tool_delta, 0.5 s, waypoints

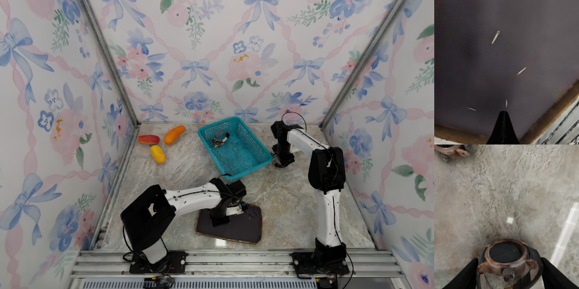R 364 837 591, 25 96 10, 29 3 -96, 68. L 22 822 276, 0 100 0, 24 0 -97, 0. Camera 871, 2 77 63, 100 -2 0

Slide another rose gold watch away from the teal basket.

R514507487499501500493 L500500500
